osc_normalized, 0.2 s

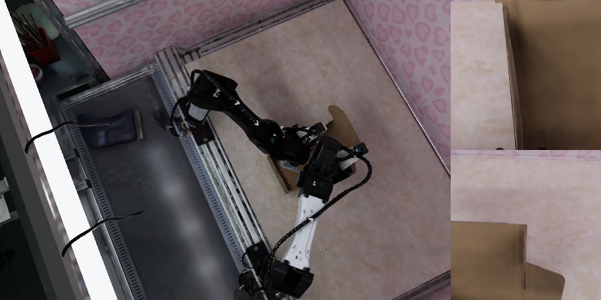R 350 -82 251, 78 0 -63, 1 -100 2, 39. L 342 50 121, 89 8 -45, 7 -100 -6, 21. Camera -79 -133 1386, 9 20 -98, 91 -42 0

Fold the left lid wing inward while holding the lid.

[-0.018, 0.000, 0.015, 0.000, 0.000, 0.000, 0.13, 0.003, 0.004, 0.002, -0.006, 0.001, 0.001, 0.81]
